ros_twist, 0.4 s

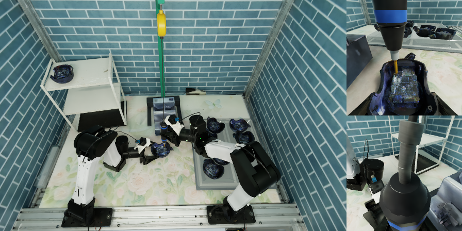R 329 -18 178, 36 90 -26, 93 -38 -1, 32. L 307 27 30, 17 -97 -17, -98 -18 0, 76. Camera -148 -47 896, 62 -2 -78, -2 -100 1

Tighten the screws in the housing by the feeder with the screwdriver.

right_twist: {linear: {x: -0.041, y: -0.006, z: -0.018}, angular: {x: -0.03, y: 0.06, z: -0.01}}
right_gripper: {position: 0.020}
left_twist: {linear: {x: 0.000, y: 0.000, z: 0.000}, angular: {x: 0.00, y: 0.00, z: 0.00}}
left_gripper: {position: 0.064}
